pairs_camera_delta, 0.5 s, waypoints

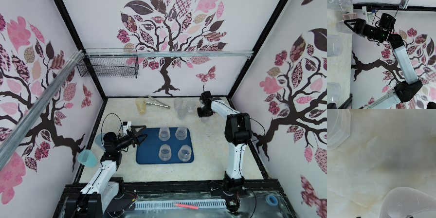R 297 46 1029, 0 35 94, 100 -8 3, 37. L -106 128 740, 85 -39 35, 1 -66 -75, 82. Camera 878, 1 -65 -76

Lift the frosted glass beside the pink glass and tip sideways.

R: position x=+0 y=+1 z=+0 grip=-37 | L: position x=+0 y=+0 z=+0 rotation rx=+0.0 ry=+0.1 rz=+0.0 grip=+1
